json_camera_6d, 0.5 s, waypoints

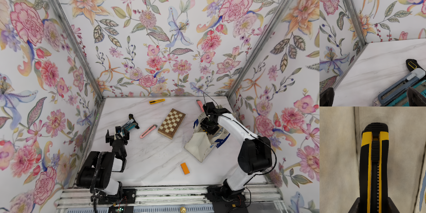R 312 160 899, 5 49 87, 69 62 -38, 33. L -284 156 876, -37 -65 66, 91 -10 41, 96. Camera 899, 1 -63 -77
{"right": {"position": [0.312, 0.160, 0.899], "rotation": [0.726, -0.617, 0.305, 0.686, 0.618, -0.384], "gripper": 0.033}, "left": {"position": [-0.284, 0.156, 0.876], "rotation": [0.199, -0.749, -0.632, 0.907, -0.103, 0.408], "gripper": 0.096}}

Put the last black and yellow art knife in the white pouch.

{"right": {"position": [0.306, 0.176, 0.906], "rotation": [0.719, -0.591, 0.366, 0.695, 0.615, -0.373], "gripper": 0.015}, "left": {"position": [-0.284, 0.156, 0.876], "rotation": [0.199, -0.749, -0.632, 0.907, -0.104, 0.408], "gripper": 0.096}}
